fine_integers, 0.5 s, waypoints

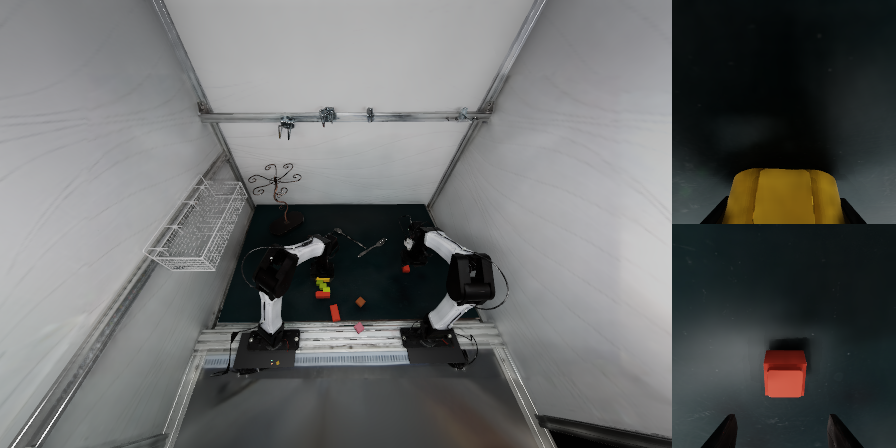R 296 -298 64, 0 1 -100, -4 -100 -1, 55. L 241 116 27, -22 -2 -98, 0 -100 3, 63. Camera -133 65 886, 64 -1 -77, -2 -100 0
29631,-29831,6417,-31357,650,24,5533,24102,11638,2660,30978,-117,-3377,6305

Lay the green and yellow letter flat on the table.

29614,-29827,6421,-31357,650,15,5570,23171,12326,2611,31167,-52,-4004,2296
